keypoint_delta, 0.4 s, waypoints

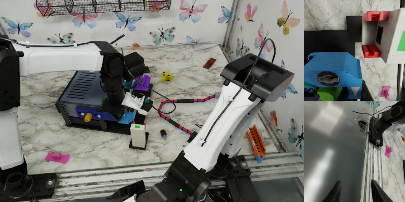R -103 594 185, -84 54 4, -26 -47 85, 50. L -116 575 479, 0 100 0, -17 0 -98, 17. Camera 685, -1 72 69, 100 1 0

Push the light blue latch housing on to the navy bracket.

R500500500499498504501502496 L487502501488500513482500480
